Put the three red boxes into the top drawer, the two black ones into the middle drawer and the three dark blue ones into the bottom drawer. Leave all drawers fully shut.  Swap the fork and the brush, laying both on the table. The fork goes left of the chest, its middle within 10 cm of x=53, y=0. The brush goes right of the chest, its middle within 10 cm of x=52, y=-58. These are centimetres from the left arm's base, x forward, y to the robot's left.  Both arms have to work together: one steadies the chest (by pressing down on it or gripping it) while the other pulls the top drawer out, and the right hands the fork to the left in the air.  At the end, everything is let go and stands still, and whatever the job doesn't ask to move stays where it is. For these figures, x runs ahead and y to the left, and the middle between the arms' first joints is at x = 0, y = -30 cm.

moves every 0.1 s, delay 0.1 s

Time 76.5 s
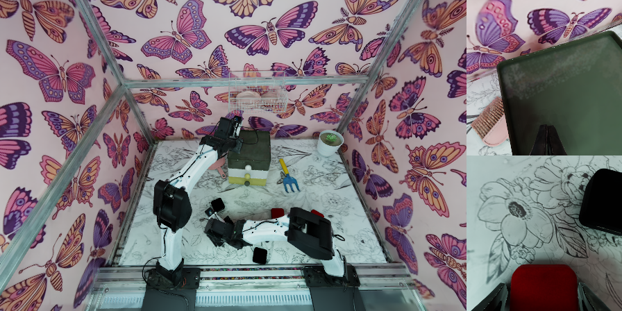C551 R478721324464583542573497568070 L501664406532566568591499458000

R514431525509512507500
R520432535514518511500
R527442540517522511500
R526465533513518507500
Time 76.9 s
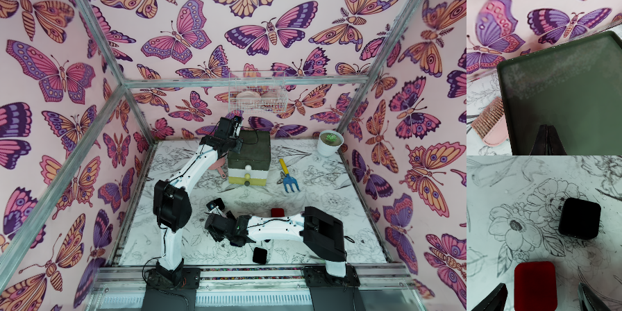C551 R480704329463577552580498560070 L501664406532566568591499458000

R531475533513519505479
R533475533513520505479
R528473529512517505488
R529464533514519507500
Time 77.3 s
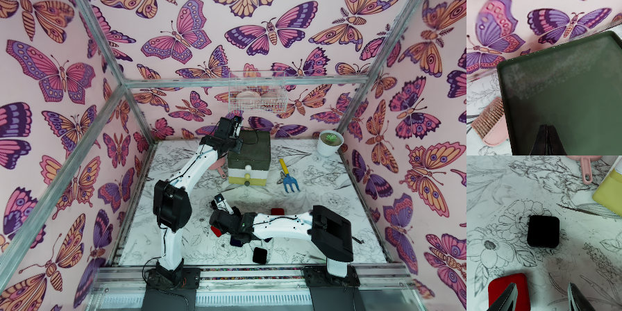C551 R488702336471571564588493547050 L501664406532566568591499458000

R532460535516521508500
R537459538518524508500
R541458540519525508500
R540459541519526508500
